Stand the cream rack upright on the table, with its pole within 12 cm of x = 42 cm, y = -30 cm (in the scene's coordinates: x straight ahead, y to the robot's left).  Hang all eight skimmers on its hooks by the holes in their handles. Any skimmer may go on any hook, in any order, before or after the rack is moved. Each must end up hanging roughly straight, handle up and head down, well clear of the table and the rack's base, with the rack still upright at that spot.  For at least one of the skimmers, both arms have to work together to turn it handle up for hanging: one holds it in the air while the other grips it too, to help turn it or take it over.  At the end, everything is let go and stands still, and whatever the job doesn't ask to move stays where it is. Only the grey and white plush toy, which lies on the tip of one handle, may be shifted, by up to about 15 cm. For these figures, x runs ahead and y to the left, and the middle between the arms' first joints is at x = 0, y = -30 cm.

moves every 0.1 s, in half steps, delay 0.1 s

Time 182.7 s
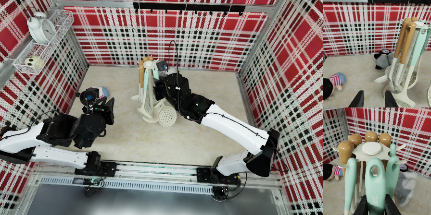C556 R498631374453527584586494550019 L455631345521520596598499479030

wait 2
R496506506498502496490
R493510510
R491516515496502496490
R493518512496502494490
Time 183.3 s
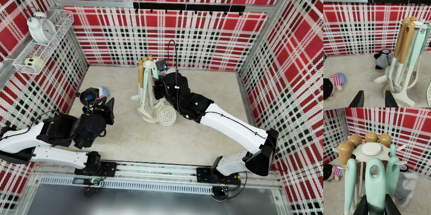C556 R497632375453528584586493550019 L455631345521520596598499479030

R493512512502494504490
R491508511507484512490
R491508513517486517490
R489506509523488519490
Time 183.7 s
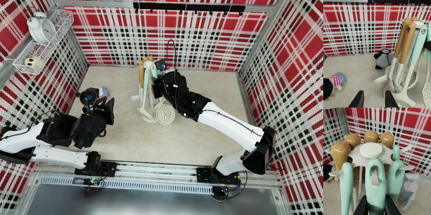C556 R495635378450526583585495553019 L455631345521520596598499479030

R492492499521492517514
R496490496513494509512
R498490494508496505510
R502498494
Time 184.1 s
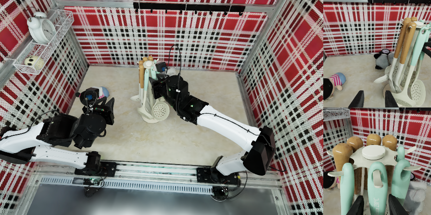C556 R494633379447515583584497554030 L455631345521520596598499479030

R504506494
R506512494
R513512477
R518506461
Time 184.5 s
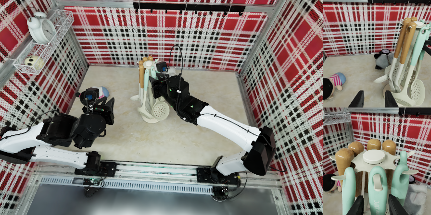C556 R494633379446514583584496554030 L455631345521520596598499479030

R530498442
R538496430
R533506448
R533514456494502494500
